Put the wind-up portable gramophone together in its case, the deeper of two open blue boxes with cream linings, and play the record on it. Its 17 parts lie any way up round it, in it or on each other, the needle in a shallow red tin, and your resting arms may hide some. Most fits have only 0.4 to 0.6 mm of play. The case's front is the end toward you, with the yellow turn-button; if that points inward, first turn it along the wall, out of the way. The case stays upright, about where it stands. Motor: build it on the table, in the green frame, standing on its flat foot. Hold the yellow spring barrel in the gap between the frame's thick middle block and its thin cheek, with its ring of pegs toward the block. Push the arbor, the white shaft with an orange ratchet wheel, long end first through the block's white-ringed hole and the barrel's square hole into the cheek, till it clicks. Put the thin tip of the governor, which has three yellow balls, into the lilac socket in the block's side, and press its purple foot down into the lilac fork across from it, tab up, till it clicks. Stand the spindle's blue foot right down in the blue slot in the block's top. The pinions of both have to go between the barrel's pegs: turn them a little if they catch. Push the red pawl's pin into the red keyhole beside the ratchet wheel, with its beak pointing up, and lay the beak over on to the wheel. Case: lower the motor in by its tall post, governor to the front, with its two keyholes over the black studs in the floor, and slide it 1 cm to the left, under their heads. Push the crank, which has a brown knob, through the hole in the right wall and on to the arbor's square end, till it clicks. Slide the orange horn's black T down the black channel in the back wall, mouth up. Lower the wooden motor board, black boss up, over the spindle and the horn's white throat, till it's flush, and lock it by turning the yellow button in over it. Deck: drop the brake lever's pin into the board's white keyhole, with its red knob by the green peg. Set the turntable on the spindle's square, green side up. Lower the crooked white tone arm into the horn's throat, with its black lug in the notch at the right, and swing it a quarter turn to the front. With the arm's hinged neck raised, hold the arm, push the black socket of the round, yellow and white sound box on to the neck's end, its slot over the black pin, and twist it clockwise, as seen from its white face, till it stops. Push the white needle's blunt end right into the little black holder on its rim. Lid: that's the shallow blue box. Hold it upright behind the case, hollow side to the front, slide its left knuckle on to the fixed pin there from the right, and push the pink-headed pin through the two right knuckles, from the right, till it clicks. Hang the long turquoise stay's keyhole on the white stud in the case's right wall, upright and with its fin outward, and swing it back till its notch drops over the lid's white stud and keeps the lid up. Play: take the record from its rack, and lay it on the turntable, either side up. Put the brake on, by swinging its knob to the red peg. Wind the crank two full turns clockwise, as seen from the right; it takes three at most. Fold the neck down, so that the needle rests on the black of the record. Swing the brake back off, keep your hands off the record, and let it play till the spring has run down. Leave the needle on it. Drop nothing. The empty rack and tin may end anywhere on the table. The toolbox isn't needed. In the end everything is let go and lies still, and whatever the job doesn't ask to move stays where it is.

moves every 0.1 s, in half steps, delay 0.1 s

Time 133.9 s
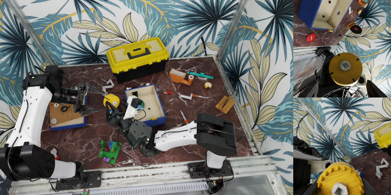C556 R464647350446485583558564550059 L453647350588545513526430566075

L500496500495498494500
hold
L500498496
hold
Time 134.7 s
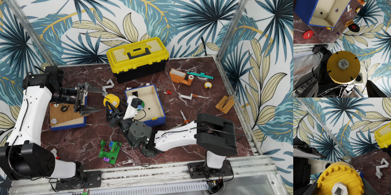C556 R464647350446485583558564550059 L453646350590542513523431568075

L514510505
L525516510504500498500
L531518515
L529506512510500499500
L525496514512500499500
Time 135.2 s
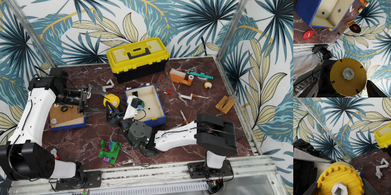C556 R464647350446485583558564550059 L455650351590542511522433571075

L523494512512500501500
L523496510510500501500
L518496505510500501500
L516496505510500501500
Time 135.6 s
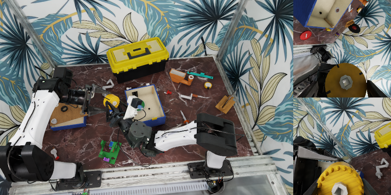C556 R464647350446485583558564550059 L459651352591541512521433571075

L518496505510500503500
L520498504510500503500
L514496503510500503500
L508494505510500503500
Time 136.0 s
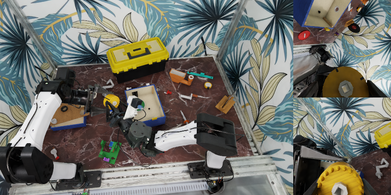C556 R464647350446485583558564550059 L461652352591540512521433571075

L504494504512500505500
L504494502510500505500
L504494502510500505500
L504494502510500505500
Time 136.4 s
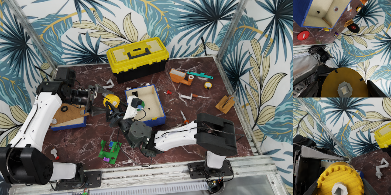C556 R464647350446485583558564550059 L461652353591540512520432571075

L502494500510500505500
L502496500506500502500
hold
hold
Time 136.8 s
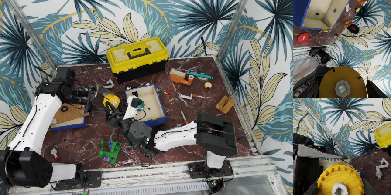C556 R464647350446485583558564550059 L462651353590541514522430568075

hold
L500502500500500500485
L500502500500500500485
L500502500500500500492
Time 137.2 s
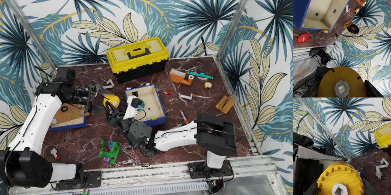C556 R464647350446485583558564550059 L462651353590541514522430568064

hold
hold
hold
L500500500500500500460
L500500500500500500460
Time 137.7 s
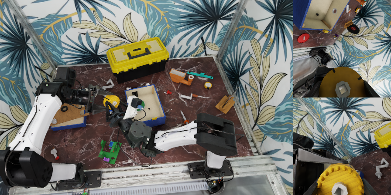C556 R464648350446485583558564550059 L462651353590541514522430568060

L500498500500500500460
L500498500500500500460
L500498500500500500460
hold
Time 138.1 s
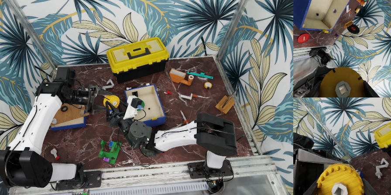C556 R464648350446485583558564550059 L462651353590541514522430568059

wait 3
R500500498500500500514
R500500500500500500512
R500500500500500500511
hold
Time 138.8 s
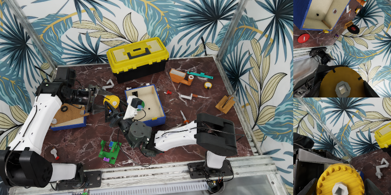C556 R464647350445485582558564550071 L462651353590541514522430568059

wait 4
R509502489
R516504477
R523506470
R530500472
R534486479500504506500
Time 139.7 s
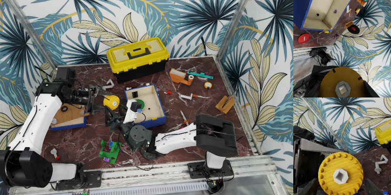C556 R464651346443487581559563551071 L462651353590542514522430568059

R533476485499506508500
R531472487501506510500
R527478492501506508500
R527484492501504506500
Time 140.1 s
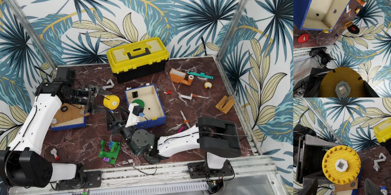C556 R466651343443487581559563551071 L462651353590541514522430568059

R529484492500504506500
R529482488499504508500
R525478492499504508500
R522480498501504508500
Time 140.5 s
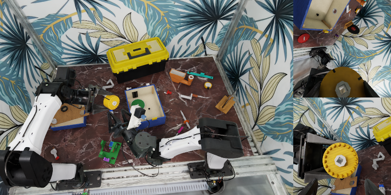C556 R467651341443487581559563551071 L462651353590541514522430568059

R520482502501504506500
R518482503501504506500
R518482503500504506500
R516482503500504506500
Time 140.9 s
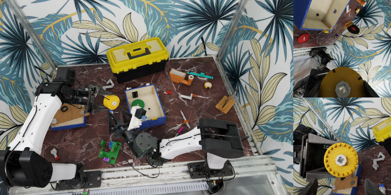C556 R468651341444487582559563551071 L462651353590541514522430568059

R514484503500504504500
R510490501
R504498500
hold
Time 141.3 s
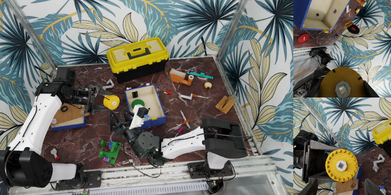C556 R470649341446485583558565550071 L462651353590541514522430568059

hold
hold
R507488511501500490500 L495532494487496507490
R518474522501502482500 L489564487475490516490
R548502552502506456500 L477614468455484532490
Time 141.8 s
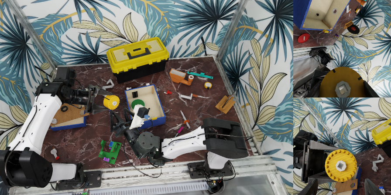C556 R471648341446486583559564549071 L461652353590542514522431569059

R572542578501510434500 L464656453440478545490
R593598586495512415461 L451670434435474557490
R600636577488508403461 L440672423435472563490
R608652555480504404480 L429662408436474567490
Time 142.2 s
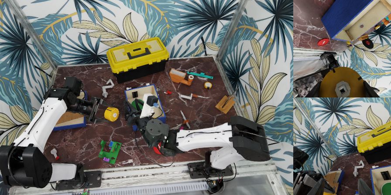C556 R484648352451498587576548544042 L458672346580560507526456586059

R617650542476502408500 L422656399438474571490
R628648525469502415500 L427624410447480562490
R633646513465504419500 L436596420457484553490
R641646496460504422500 L454556448473490536490
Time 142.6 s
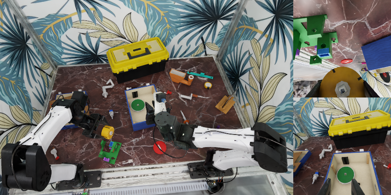C556 R503666360460525588591518537032 L450692333560580494524489596059

R646644484458504426500 L469536463482494525490
R651640466453504432500 L478522474489498517490
R652634456451506436500 L482518474489498513490
R651628440449508440500 L484516475489498511490
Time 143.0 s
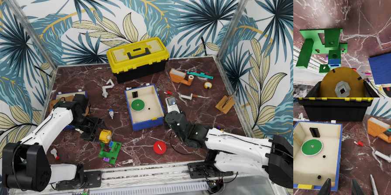C556 R525684359476551582595494532032 L447696331553585491522496598059

R652624428447508443500 L484516475489498509490
R626602430452506452500 L488512477491500507490
R600580436459506462500 L491508483494500505490
R560552457470502475500 L495504492
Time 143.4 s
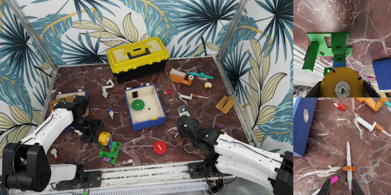C556 R545700352494571570593478530032 L445698328550586489522500598059

R537534471479502484500 L496502496
R523520484487502489500
R515512489491502493500
R513510491493502493500
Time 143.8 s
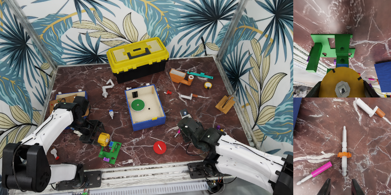C556 R549704348498576565591475532032 L445698327549587488522502598059

R513510493494504496500
R510506495494504496500
R508504499
R504502498
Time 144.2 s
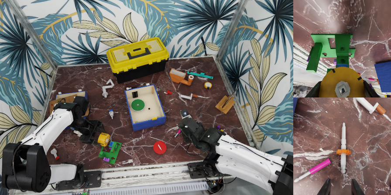C556 R551705347500578563591474532032 L445698327549587488522502598059

hold
R498496502
R496496502
R496496504
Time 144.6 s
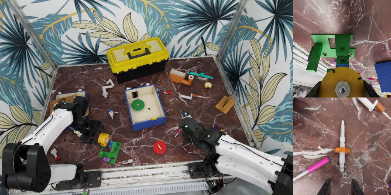C556 R551705347501578562591473532032 L445698327549587488522502598059

R496496504
R496494504
R496494504
R496494504
R496494504
R496496502
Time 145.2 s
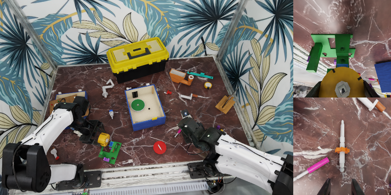C556 R551705347501578562591473532032 L445698327549587488522502598059

R498496502
hold
hold
R501518514500500498500
R502530526500498496500
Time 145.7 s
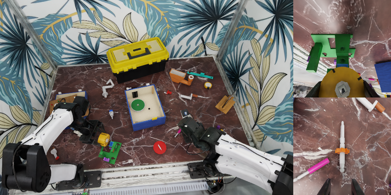C556 R551705347501578562591474531032 L445698327549587488522502598059

R501540532500498494500
R500536520500494494500
R497530518502494496500
R499524518504494498500
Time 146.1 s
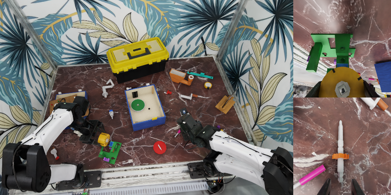C556 R552709351504579561591472530032 L445698327549586488522502598059

R503528516
R505530510
R501522506
R501520506
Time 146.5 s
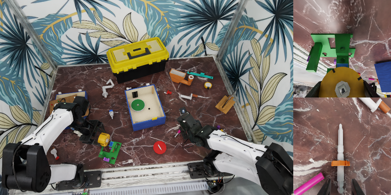C556 R551712354504578562591471530032 L445698327549586488522502598059

R503522506
R508528505
R508528503498496496500
R506522499
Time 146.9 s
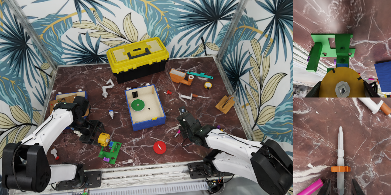C556 R551713356504578563591471530032 L445698327549586488522502598059

R504516496
R504514494
R507514493
R509516491496498496500
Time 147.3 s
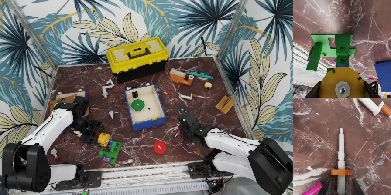C556 R551714357503577564591471530032 L445698327549586488522502598059

R509514491496498496500
R506510495
R502504498
hold
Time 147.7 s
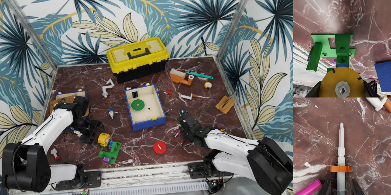C556 R552716356504578562590470532032 L445698327549586488522502598059

hold
R500500500500500500479
R500500500500500500479
R500500500500500500489
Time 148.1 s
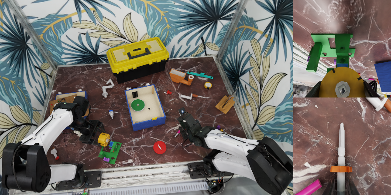C556 R552716356504578562590470532017 L445698327549586488522502598059

hold
hold
hold
R500500500500500500489
R500500500500500500489
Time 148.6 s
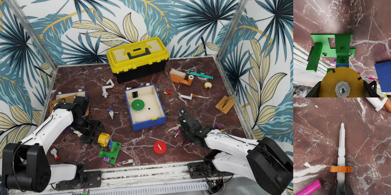C556 R552716356504578563590470532011 L445698327549586488522502598059

R500500500500500500491
R500500500500500500491
R500500500500500500491
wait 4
R500482500 L502488500
R500464500 L502474500
R504416518508504503491 L500482500
R505372541518508505491 L500492502
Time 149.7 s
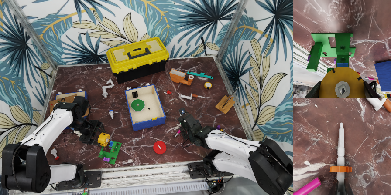C556 R552714355504578562590470532010 L445697327549586488522501598059

R500340554529506508491 L500504500
R496334554535502509491 L500510500
R444382521527478508491 L500510500
R392426497519458510491 L500508500
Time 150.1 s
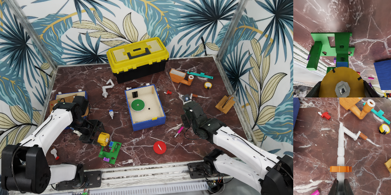C556 R550690364499567574593473525010 L445697327549586488522501598059

R349470461511440511491 L502504502
R330482446509436515491
R329480430508436521491
R334484416504438524491
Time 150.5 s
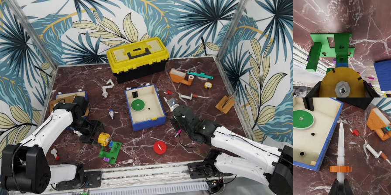C556 R528687357474564572581474552010 L445698328549586489522500598059

R348490397500438524491
R357496384498438526491
R370524379488440521491
R375548381483442517491
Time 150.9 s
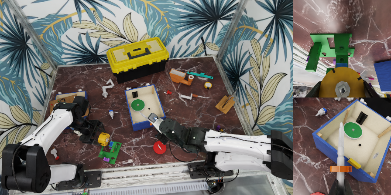C556 R505689339446562556558480579010 L445698328549586488522501598059

R391582391473446510491
R400600395467446507491
R423578413469456509491
R438548429475464514491
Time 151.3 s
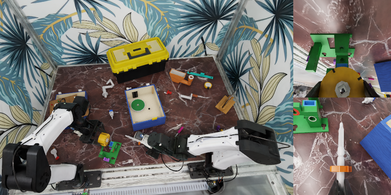C556 R492708323438572531535491593010 L445698328549586488522501598059

R450502452486476519491
R460484469492484519491
R474480480497490516491
R481486486499492510491
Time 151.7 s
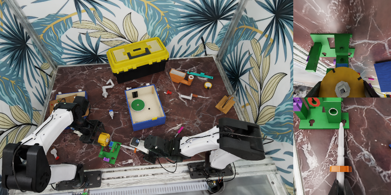C556 R487713318433572518526499597010 L445698328549586488521502598059

R487490489500494506491
R489492489500494506491
R491494491
R493494493
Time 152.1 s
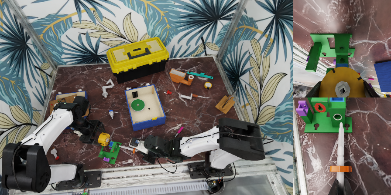C556 R486711317430570517524501597010 L445698328549586488521502598059

R498498496
hold
hold
hold
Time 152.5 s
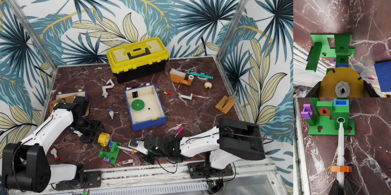C556 R485711316429569516523501597010 L445698328549586488521501598059

hold
L500506498500500498490
L500510496498500496490
L500512496
L500516498498502496490
L500518500
L500516500
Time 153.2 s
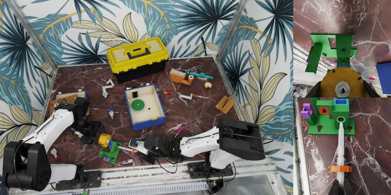C556 R485711316429569516523501597010 L446700327550585486522503598059

L498516500
L498518502
L498516502
L496522502
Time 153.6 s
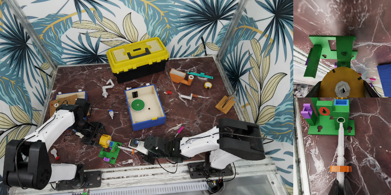C556 R485711316429569516523501597010 L446701327552584486522503598059

L492528501
L490530501
L488532501501502506490
L500500500500500500490
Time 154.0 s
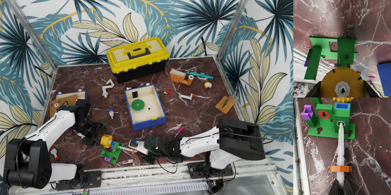C556 R485711316429569516523501597010 L447703326554583486522502598059

L500500500500500500490
hold
L498496502
L498496502
L500492506502504500490
L501488510504508500490
L503486512506512499490
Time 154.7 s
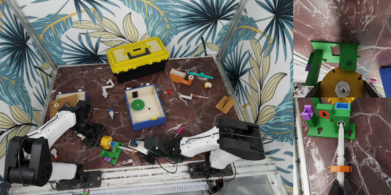C556 R485711316429569516523501597010 L447704326553583485522504597059

L503492510506512499490
L501502506504510500490
L500504502502506500490
L500508504
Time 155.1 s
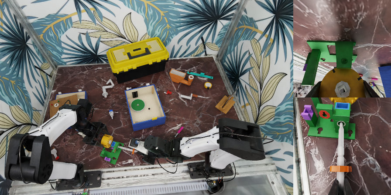C556 R485711316429569516523501597010 L448704327553583484526502597059

L500512504
L500514504
L502514500
L504510498
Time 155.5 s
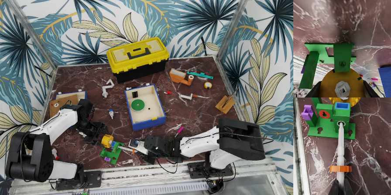C556 R485711316429569516523501597010 L448705328553583484526502596059

L506510497
L506512497
L502516496
L500518498
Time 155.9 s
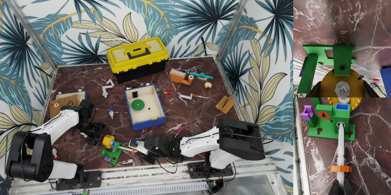C556 R485711316429569516523501597010 L449707328553583484528501596059

L500514498
L498516500
L498518502
L496520500
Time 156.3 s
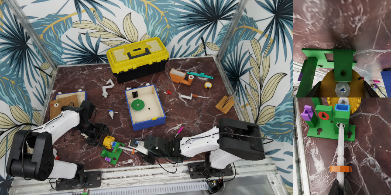C556 R485711316429569516523501597010 L449708328553583484528501596059

L494522500
L492522499
L492522499
L492522499
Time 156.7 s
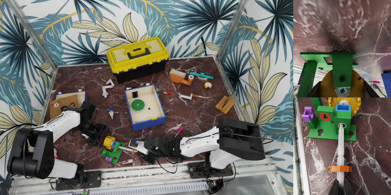C556 R485711316429569516523501597010 L449710328553583484528501596059

L500500500500500500490
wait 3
L498500500500500504490
L496500500500502506490
L496504500500502506490
L496510500
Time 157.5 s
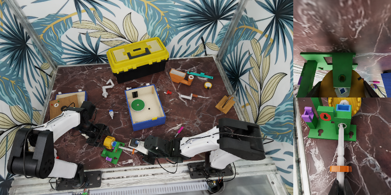C556 R485711316429569516523501597010 L450710328553583484527501596059

L496512500
L498516502
L498518502
L498522502
